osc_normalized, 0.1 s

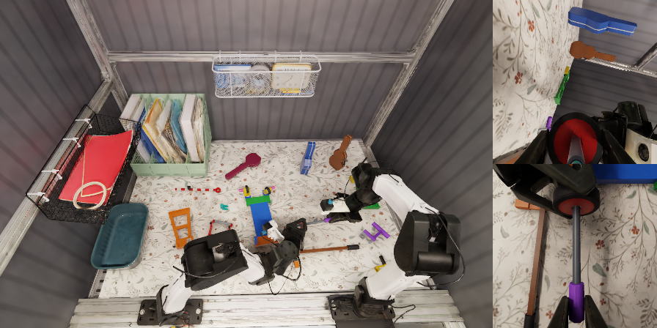R 263 -248 110, -8 49 -87, 99 15 -1, 13. L 240 -140 97, 78 -60 -18, 25 5 97, 47. Camera -107 67 894, 63 -1 -78, -2 -100 0

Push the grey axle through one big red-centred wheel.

[0.000, 0.000, 0.000, 0.000, 0.000, 0.000, 1.00, -0.001, -0.008, 0.002, -0.005, -0.002, -0.007, 0.95]
